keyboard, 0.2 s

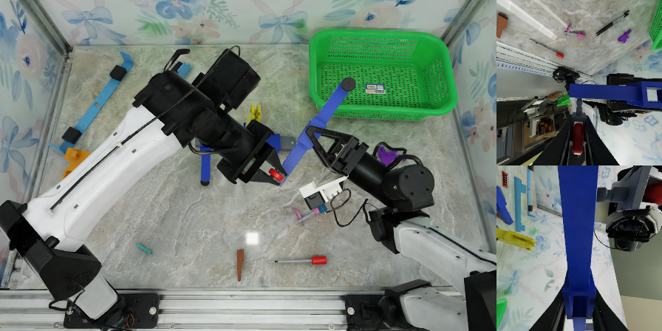R 113 564 304, -81 -21 55, -4 -91 -41, 30. L 44 557 219, 68 69 -25, 61 -34 71, 18. Camera 844, -1 92 39, 100 1 0

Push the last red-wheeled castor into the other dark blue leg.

R> a1 x30 L> w1 x18
